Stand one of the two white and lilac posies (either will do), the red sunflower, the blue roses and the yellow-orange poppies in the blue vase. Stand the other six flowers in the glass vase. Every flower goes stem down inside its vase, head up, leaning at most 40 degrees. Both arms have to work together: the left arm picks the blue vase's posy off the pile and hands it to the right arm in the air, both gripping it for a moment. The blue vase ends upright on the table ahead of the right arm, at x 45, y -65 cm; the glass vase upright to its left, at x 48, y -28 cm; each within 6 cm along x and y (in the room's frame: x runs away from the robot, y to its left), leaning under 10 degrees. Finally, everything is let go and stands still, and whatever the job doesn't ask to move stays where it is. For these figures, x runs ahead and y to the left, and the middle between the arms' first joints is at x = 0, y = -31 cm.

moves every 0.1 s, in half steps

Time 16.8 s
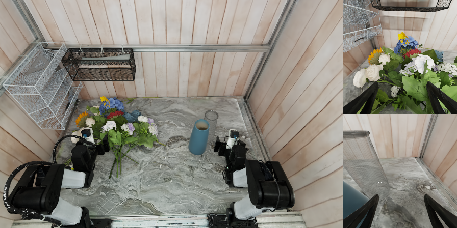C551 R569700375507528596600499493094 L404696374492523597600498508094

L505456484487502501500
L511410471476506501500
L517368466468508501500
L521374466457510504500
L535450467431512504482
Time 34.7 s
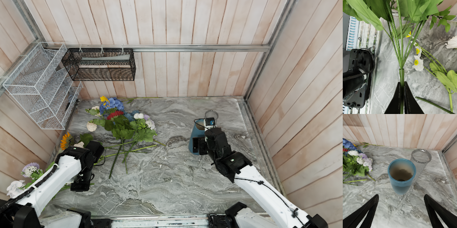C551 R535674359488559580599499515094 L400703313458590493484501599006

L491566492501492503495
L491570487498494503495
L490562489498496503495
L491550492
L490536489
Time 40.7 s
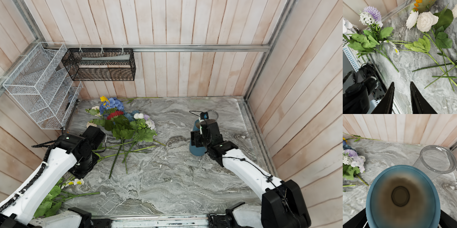C551 R533685373489565576599498516080 L408683324466594511549507587030

R495448511515502507500 L533488545499560483500
R498448511515502507500 L532486546499560483500
R495448511515502507500 L536486548499560483500
R495452511515502507500 L536486551501560484500
R496458510513502506500 L538492552500562486500
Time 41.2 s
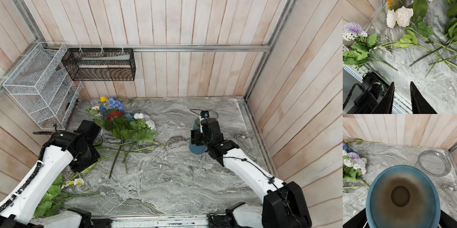C551 R533681373489563577599499516080 L411680329477596516575507566030

R500472507510502504500 L540494553500562486500
R501486506506502501500 L542496557500562486500
R501496506 L546496559501562487500
R500498504 L546498562503562488500
R501498506 L548498563503560488500
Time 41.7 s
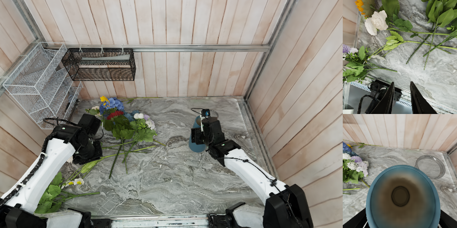C551 R533679373488561579599499515080 L415680334486598516592507538030

R501498506 L549500566505560489500
R502498504 L552502568505560489500
R501500503 L553502566505560489500
L555502567506562490500
L556500568506562490500
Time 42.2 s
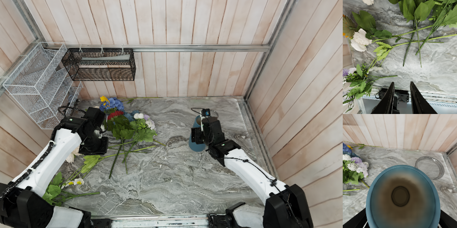C551 R533679374488560579599500515080 L421681343494599515600506503030

L557502567506562490500
L557502567506562490500
L559502565505562489500
L548500551506546490500
R500504500 L547500549506544490500
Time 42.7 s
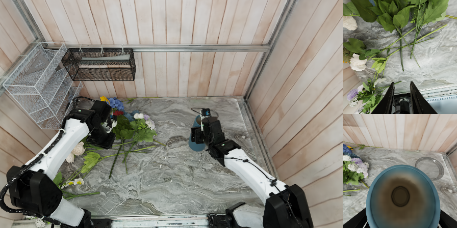C551 R533678374488559580599500515080 L426682351499599513596505473030

R500504500 L546500543506540490500
R501504498 L547500546505540489500
R503504499 L539502536505530489500
R503504499 L538502531505528489500
R500504500 L536500529505526489500
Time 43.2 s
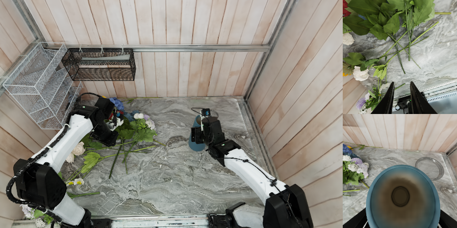C551 R533678374488559580599500515080 L430683355502599513589504455030

R500504500 L538500533505526489500
R500504500 L538502533504526490500
R503504499 L538504531502526489500
R501504498 L537502528504522490500
R501506498 L533502523505516489500
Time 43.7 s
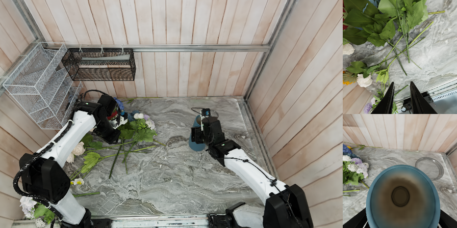C551 R533678374489559580599500515080 L432683358504599511584503445030

R500504500 L529500518505512489500
R500504500 L527500517505508489500
R500504500 L527500517505508489500
R499504497 L527500517505506489500
R501504498 L524500518505504492500
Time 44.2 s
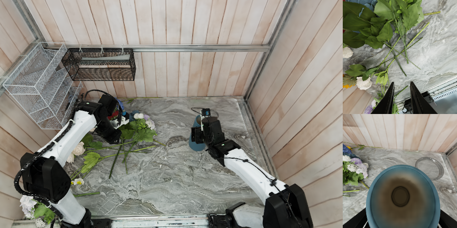C551 R533678374489559580599499514080 L434683358506599511582501442030

R501504498 L518500516504504493500
R501504498 L510500511503502495500
R499504497 L503498507
R499504497
R499504497
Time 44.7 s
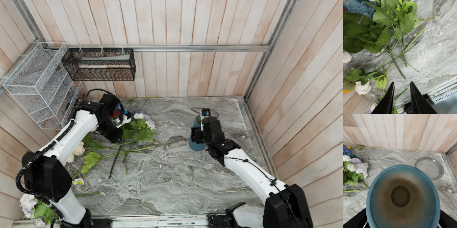C551 R533678374489559580599499514080 L436683360510599513581500441030

hold
hold
hold
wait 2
R515492483 L508528510502494501500
R529484469497502501500 L518554521503488499500
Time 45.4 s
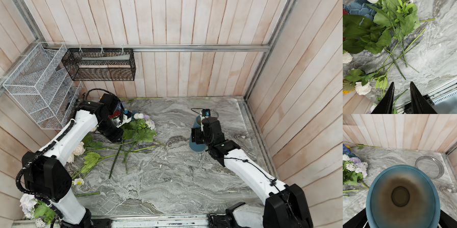C551 R534679374489560580599499514080 L436684361510599514581500442030

R541474453497504501500 L524580529506480499500
R534474460 L518570521503482499500
R539480461494502501500 L518570528506480499495
R543494461489502498500 L518568535508478498495
R552498455487502499500 L522582537508476498500
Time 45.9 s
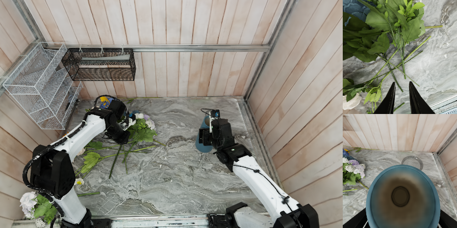C551 R541673369493558581600499509080 L441695365511598516585499448026

R534500460488500500500 L516568527504480500500
R543500468490498501500 L512566526506482501500
R556506478490498501500 L509562527509484501500
R552508481490498501500 L506556520506486501500
R554508489492496502500 L503560514503490502500
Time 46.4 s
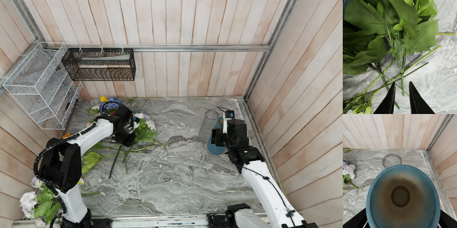C551 R555672367500560580600498501080 L444707369511598519589499455026

R552506497493492503500 L500558514502492504500
R538506500494490506500 L499550509502494504500
R543504515495492504500 L497554508501494503500
R538504531495490504500 L499558506501494503500
R522498533497488505500 L497550505501496503500
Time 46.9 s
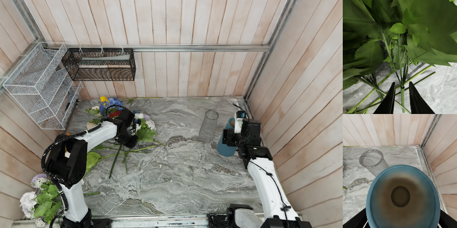C551 R570677368504565576600498497080 L446717372511597520590499456026

R524478553504490505500 L494538501500496504500
R523460569511492505500 L494522499500496504500
R518454570515492507500 L492514497501496506500
R511460580513494506500 L492514495500496504500
R499468584511494505500 L493514493500496504500
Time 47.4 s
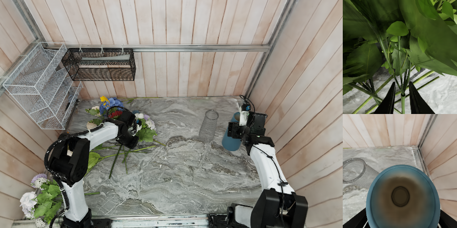C551 R577677379506566575600497495080 L446719373511597521590499456026

R491472579510494506500 L492514490500496504500
R488484573511494505500 L494512491
R482494567510496506500 L494508494
R483510550510496506500
R486522534510496506500
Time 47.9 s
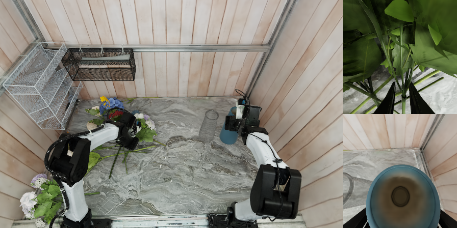C551 R576681389505566575600498496080 L445720372509597521591500458025

R488520519510498506500
R489524510508498505500
R490516508504498505500
R489506507504496505500
R488500504503496507500
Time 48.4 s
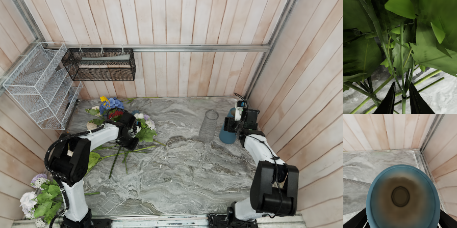C551 R577685391506562578600497495080 L445721372509597521591501458025

R486500503501496506500
R486502503500496507514
R486500503500496507514
R488508497496496507509
R488524485489496507500
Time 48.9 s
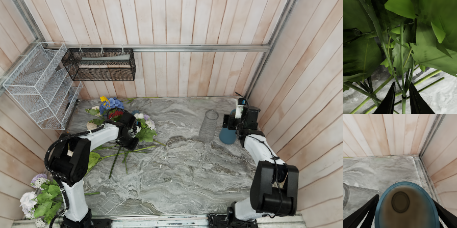C551 R577681394505556582600498495093 L445721372509597521591501458025

R488530481484496507500
R490530482485496505500
R493512458485498502500
R495490436487500501500
R497488441490500501500
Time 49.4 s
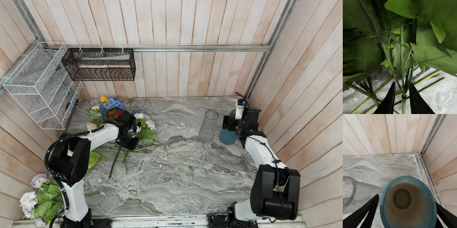C551 R576681391503559581600499496093 L445721372509597521591501458025

R496480431490500501500
R497490425487500501500
R497502422483500501500
R476506421486500500500
R458518424487502501500
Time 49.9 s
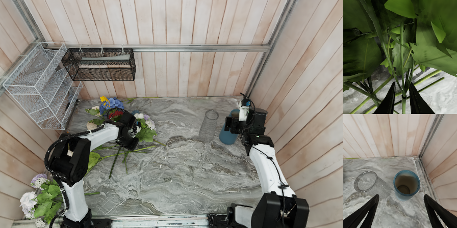C551 R572668380502555583600500498093 L445721372509597521591501458025

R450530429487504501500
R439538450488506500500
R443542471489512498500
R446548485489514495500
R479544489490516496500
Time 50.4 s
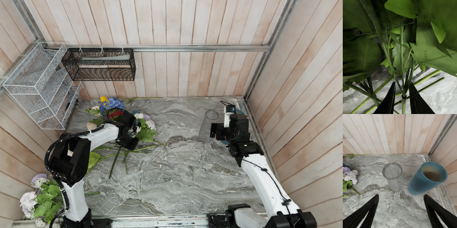C551 R554670373496556583600502503093 L445721372509597521591501458025

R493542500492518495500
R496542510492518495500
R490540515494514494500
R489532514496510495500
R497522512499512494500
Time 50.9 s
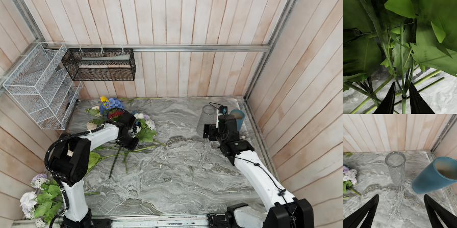C551 R549674375499559581600502500093 L445721372509597521591501458025

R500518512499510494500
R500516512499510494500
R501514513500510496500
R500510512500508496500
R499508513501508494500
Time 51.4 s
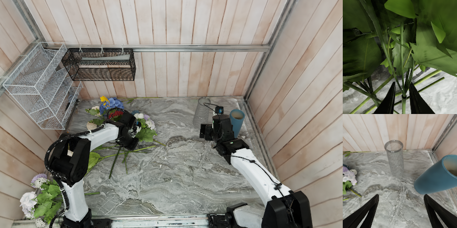C551 R546677376500560580600501499093 L445721372509597521591501458025

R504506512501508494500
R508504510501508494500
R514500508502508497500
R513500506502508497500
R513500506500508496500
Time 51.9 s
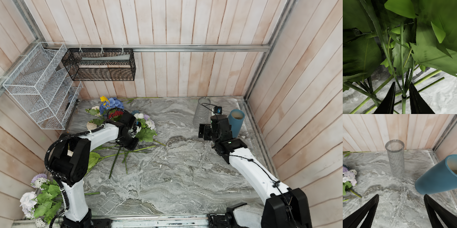C551 R545677376501559580600501498093 L445721372509597521591501458025

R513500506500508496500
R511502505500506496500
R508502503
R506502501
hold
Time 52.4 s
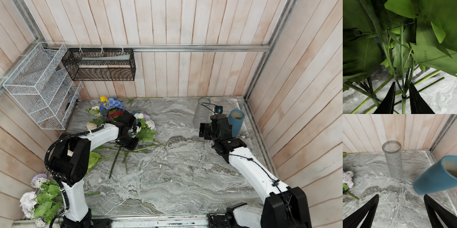C551 R547677377504559581600499495093 L445721372509597521591501458025

hold
hold
hold
R494502529503492499500 L500498500500500500475
R489502559504486500500 L500500500500500500475
R481502583506480501500 L500500500500500500491
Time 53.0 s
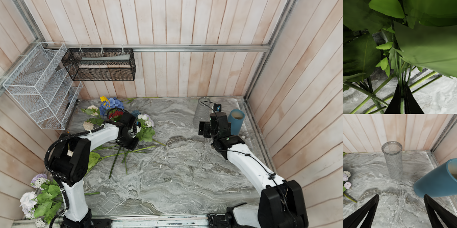C551 R546678380504559581600499496093 L445721372509597521591500458006

R482496562506480501500 L500498500500500500495
R477488563509476501500
R475486570511474502500
R474490587511472502500
R478496562508478503500
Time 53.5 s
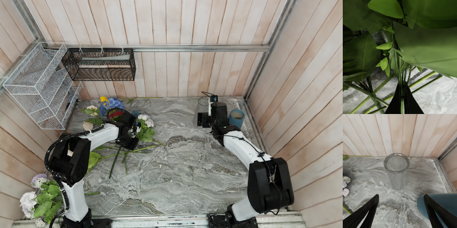C551 R545679396496557582600499506093 L445721372509598520591500458006

R481494531505482503500
R486490508503488502500
R491488504503490502500
R493490503503492502500
R494494501502494501500 L510496522
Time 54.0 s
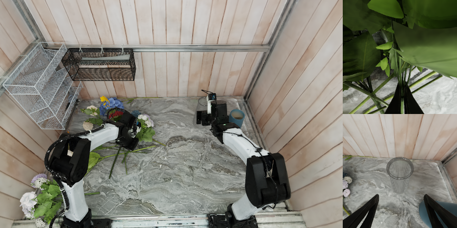C551 R543679400491555583599499511093 L445721372509598520591500458006

R496494500 L520492543
R496496500 L525482558
R497496501 L525486558
R500496500 L512476522492500502496
L501460494489500503496
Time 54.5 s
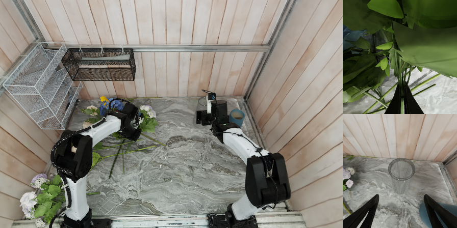C551 R542679400490555583599499513093 L449712382510597524591501458006

L497464482491500504496
L494450480493500503496
L496436483
L499422490
L502436497
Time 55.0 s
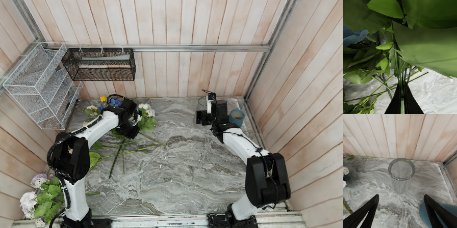C551 R542679400490555583599499513093 L447704378509598520591500458006

L500448496
L500462493
L500464496
L501462498
L503460499
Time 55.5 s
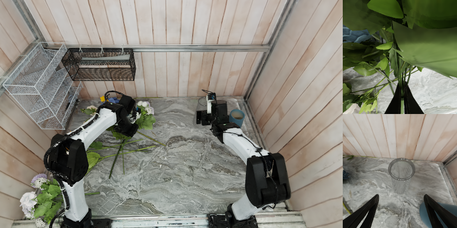C551 R542679400490555583599499513093 L447698377508598519591500458006

L502462501
L502466501
L502468501
L502468501
L502472504
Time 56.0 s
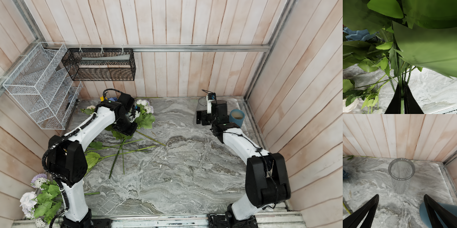C551 R542679400490555583599499513093 L446694376508598519591500458006

L503476507
L503482507
L503484507
L505484508
L505484508
L505486508
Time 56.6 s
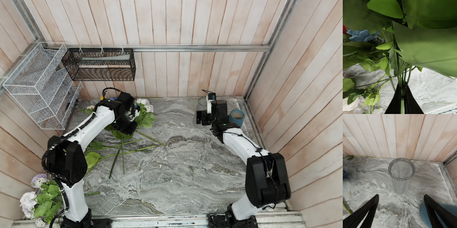C551 R542679400490555583599499513093 L447693376509598519591500458006

L504490505
L502496501
hold
hold
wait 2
L501504472498510499496
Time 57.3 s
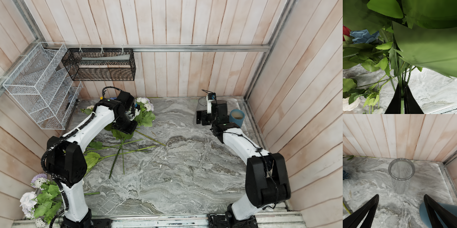C551 R542679400490555583599499513093 L447692377509597521591501457006

L502508440498522499496
L502512426498530499496
L504514418498536499496
L511518422500540496496
L511524426499538497496
